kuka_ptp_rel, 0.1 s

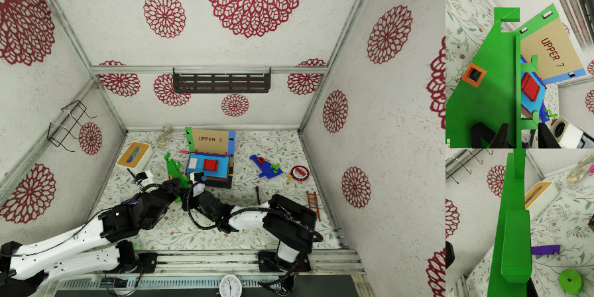R joints 64 96 41 43 12 42, 230 108 181, 59 79 -17, 56 -55 -62, 8. L joints -63 50 44 -27 -42 -81, 222 118 254, 89 -25 -39, 16 -62 77, 25. Camera -130 -64 879, 64 0 -77, -1 -100 0

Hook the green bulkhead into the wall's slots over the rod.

R: GRIP(0.0)
L: PTP_REL {A1 0.06, A2 -0.02, A3 0.02, A4 -0.06, A5 0.05, A6 0.05}
L: GRIP(25.7)
